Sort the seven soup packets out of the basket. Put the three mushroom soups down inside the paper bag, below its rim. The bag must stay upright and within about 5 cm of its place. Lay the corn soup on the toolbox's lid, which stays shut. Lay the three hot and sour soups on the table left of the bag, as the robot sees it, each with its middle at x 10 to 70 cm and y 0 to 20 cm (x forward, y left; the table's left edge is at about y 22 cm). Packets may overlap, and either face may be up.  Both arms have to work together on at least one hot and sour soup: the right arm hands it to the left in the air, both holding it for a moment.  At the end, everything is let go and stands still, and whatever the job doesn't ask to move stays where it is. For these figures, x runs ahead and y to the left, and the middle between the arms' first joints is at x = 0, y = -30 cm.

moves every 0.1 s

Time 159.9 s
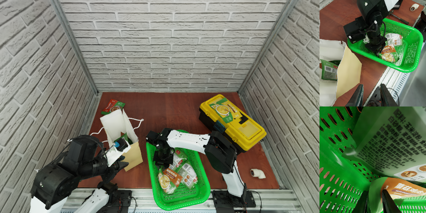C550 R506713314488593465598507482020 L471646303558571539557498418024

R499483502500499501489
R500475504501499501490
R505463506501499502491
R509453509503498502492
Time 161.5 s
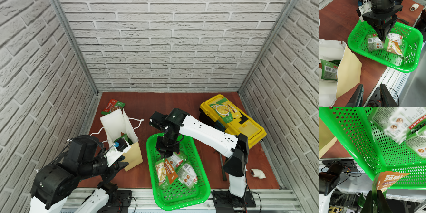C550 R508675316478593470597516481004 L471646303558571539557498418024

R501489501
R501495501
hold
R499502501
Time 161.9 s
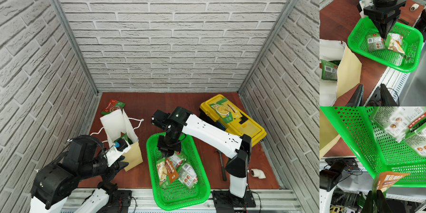C550 R509672316476593471596518480004 L471646303558571539557498418024

R498503501
R498503501
R498502501
R498502501
R499502501
R499503501
R499503501
R499503501
R505497504498502503500 L510493506502501496506
R510491507496504506500 L519485511504501492506
R517484509494506510500 L529480520507500487514
R521477506494507513500 L534478529508495484511
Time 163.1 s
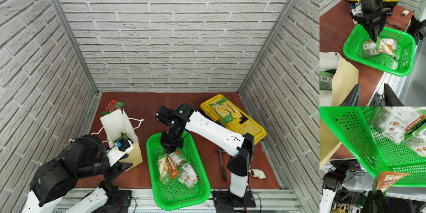C550 R512671320471591470594521472004 L476643304566565537551497414037

R521472502494506516500 L535480535508491484506
R519470501494505518500 L537482538509489483511
R518471501494505518500 L540484540511488482511
R516475501494505517500 L537487539510487483506
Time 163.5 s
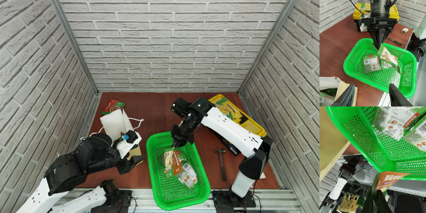C550 R519663324455584470586532461004 L487640312572553544555495416050

R516474501494506518500 L538486537512486481510
R517472501494507520500 L540483537514485479509
R513476499495505517500 L532484530512487482505
R513474500496506519500 L529483527513486480500
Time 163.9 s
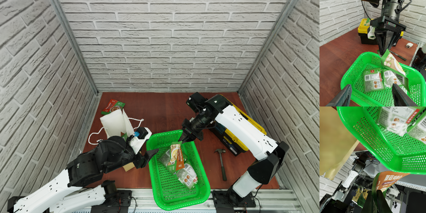C550 R526656327441576473576541450004 L498641319574539555561495421059

R514472502496508521500 L528480524515485478500
R517471503495510523500 L526484516517485476500
R518468507496512524500 L520484513517483475500
R515467507496511525500 L512482508517481473500
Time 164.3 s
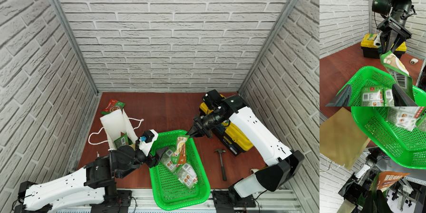C550 R534650331425563480559551437004 L507642322574519565567496426060

R513467507496511526500 L505480504517481471500
R511466510495511526500 L498480499517481471500
R509464513495511527500 L492480496517482470500
R498466518495509525500 L487479496513485474500
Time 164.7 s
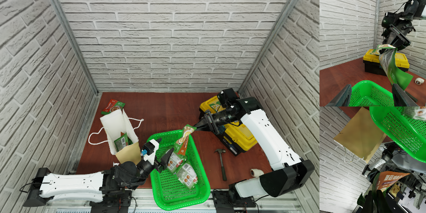C550 R539642337412546492537558427004 L511643319567493574573493432060

R490471519496507522500 L482478498510487478500
R486475518496505518500 L481478499506490482500
R487478515498503515500 L483482498505492485500
R486480510499501512500 L489492498503495492500
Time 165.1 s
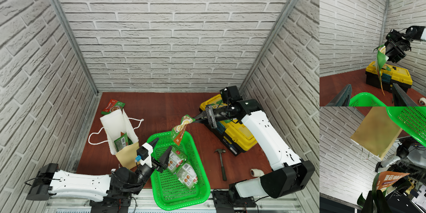C550 R537638344406535498523557421004 L508638318559478578577485438060

R485483505500500510500 L493499499501497496500
R485487501501499508500 L495502500
R487488499501498507500 L497504499
R488488499502498507500 L498506499
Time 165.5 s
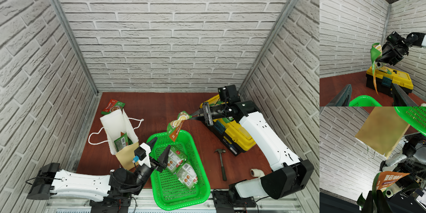C550 R533636347405530499518556419004 L507636318556474579578483440060

R489489499503498506500 L499506499
R489491498502498505500 L500504499
R491491497503498505500 L500502499
R493493497503498504500
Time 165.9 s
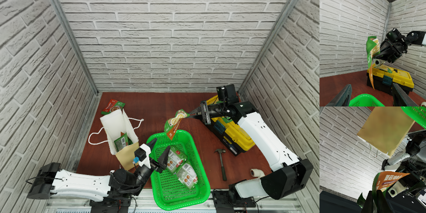C550 R531635348404527500516556419004 L507637318556475579578483440060

R496495496503498503500
R497494495503498503500
R497495495503498503500
R497495495504498503500
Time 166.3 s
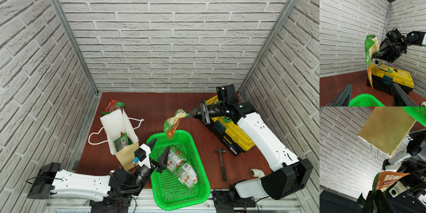C550 R530635348404527500516557419004 L506638318556475579578483440060

R498495495503498502500
R499495495503498502500
R499496497
R500497497
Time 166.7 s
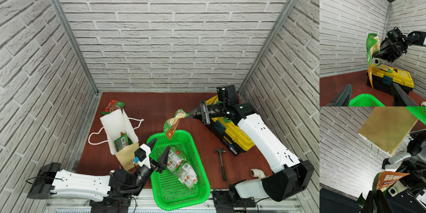C550 R530633347403525499516559421004 L506638318556475579578483440060

R500500498
hold
hold
hold
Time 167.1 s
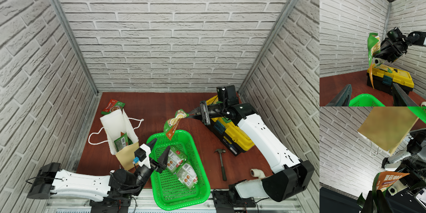C550 R530633347403525499516559421004 L506638318556475579578483440060

hold
hold
L504498507500500501496
L508496514
L512493518500501500491
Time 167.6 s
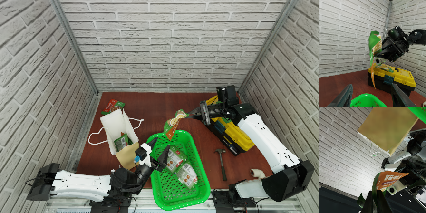C550 R530633347403525499516559421004 L507638320555476580579485441055

L514489518500501499494
L514487513501503498500
L511488509501504498500
L509488508500503497495
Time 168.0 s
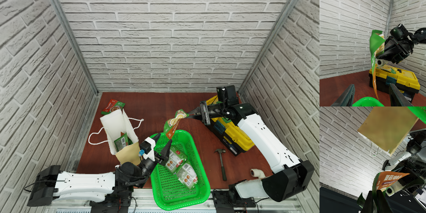C550 R530633347403525499516559421004 L510638325555477580580486441049

L509488507500503497495
L509488508500502498500
L508488509
L507488509
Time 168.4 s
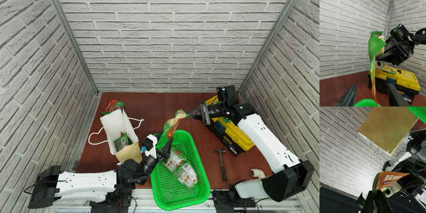C550 R530633347403525499516559421004 L511637327556477580579486441046

L507489507500502497500
L505490505500502497494
L504491503501502497494
L503490502501501497488
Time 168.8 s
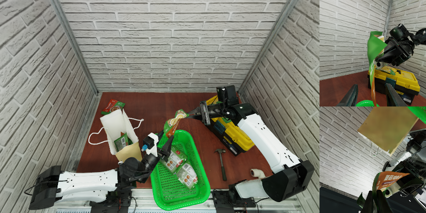C550 R530633347403525499516559421004 L512637328557477579579486440038

L502490502501501497488
L501489503500500497488
L500489502501500497488
L500492501500500498488
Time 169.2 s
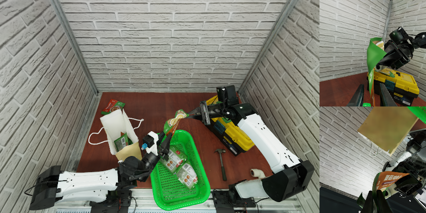C550 R530633347403525499516559421004 L513635329556476579578484440019

L501498501500500500488
L501500501500500500491
L500501500500500500493
L500501500500500500495
